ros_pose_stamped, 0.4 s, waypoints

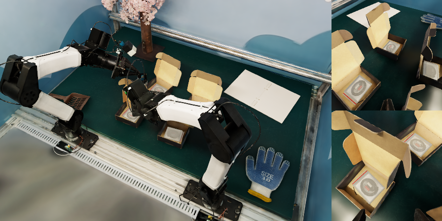R 180 65 143, 58 46 -67, 61 -80 -2, 55. L 272 150 195, 38 -82 -44, -89 -44 6, 0. Camera -366 -309 899, 57 29 -77, 45 -89 0
right_pose: {position: {x: 0.1802, y: 0.0646, z: 0.1426}, orientation: {x: -0.867, y: -0.288, z: -0.381, w: 0.140}}
right_gripper: {position: 0.0551}
left_pose: {position: {x: 0.2724, y: 0.1504, z: 0.1950}, orientation: {x: 0.729, y: -0.434, z: 0.436, w: 0.300}}
left_gripper: {position: 0.0000}

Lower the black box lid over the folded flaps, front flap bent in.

right_pose: {position: {x: 0.1651, y: 0.0502, z: 0.1514}, orientation: {x: -0.839, y: -0.365, z: -0.380, w: 0.137}}
left_pose: {position: {x: 0.2894, y: 0.1317, z: 0.1964}, orientation: {x: 0.730, y: -0.426, z: 0.461, w: 0.270}}
